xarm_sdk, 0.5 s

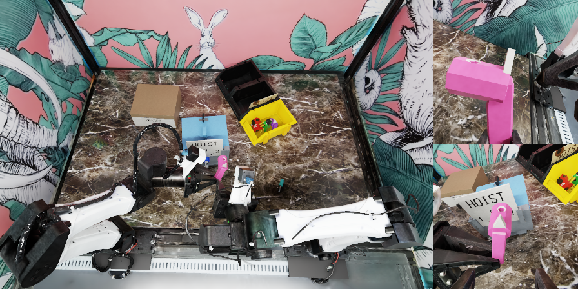R 126 -19 219, 87 21 -45, 7 -95 -31, 49. L 165 21 168, 7 -98 -20, -93 -14 33, 18. Camera -97 6 875, 47 1 -88, 2 -100 0
right.set_servo_cartesian([126.3, -18.6, 218.8, -146.0, -56.8, -25.5])
right.set_gripper_position(448)
left.set_servo_cartesian([164.7, 21.4, 167.6, 121.3, -67.3, -25.0])
left.set_gripper_position(163)

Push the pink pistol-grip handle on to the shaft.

right.set_servo_cartesian([136.1, -9.6, 223.9, -134.2, -59.6, -40.9])
right.set_gripper_position(455)
left.set_servo_cartesian([164.7, 21.7, 167.5, 121.4, -67.3, -24.9])
left.set_gripper_position(0)
